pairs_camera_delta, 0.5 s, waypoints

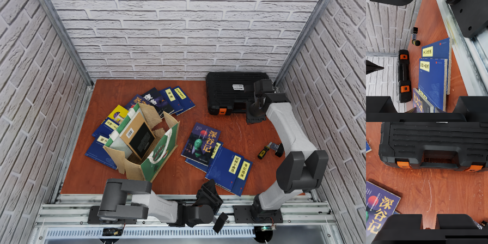R 300 6 902, -3 13 99, 100 -3 3, 0. L 119 264 850, 69 -33 65, -17 80 58, 32. Camera 928, 1 -54 -84

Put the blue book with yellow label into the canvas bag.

R: position x=+1 y=+0 z=+0 rotation rx=+0.0 ry=+0.0 rz=+0.1 | L: position x=-4 y=+7 z=+21 rotation rx=+0.8 ry=-1.9 rz=+1.0 grip=-1
